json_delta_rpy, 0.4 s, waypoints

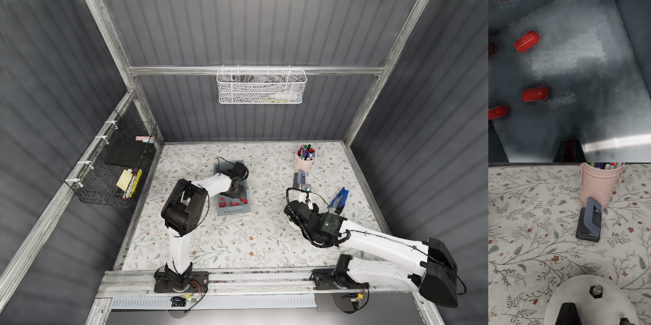R 247 -163 154, 82 -7 -56, -8 -100 1, 0. L 385 125 18, 35 7 -93, -25 -96 -16, 8. Camera -139 62 887, 64 0 -77, -2 -100 -1

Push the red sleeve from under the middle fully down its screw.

{"right": {"position": {"x": -2.3, "y": -1.2, "z": -15.1}, "rotation": {"roll": -0.3, "pitch": 0.3, "yaw": -0.1}}, "left": {"position": {"x": 0.2, "y": -0.7, "z": 0.9}, "rotation": {"roll": 0.4, "pitch": -0.3, "yaw": 0.5}, "grip": 0.04}}
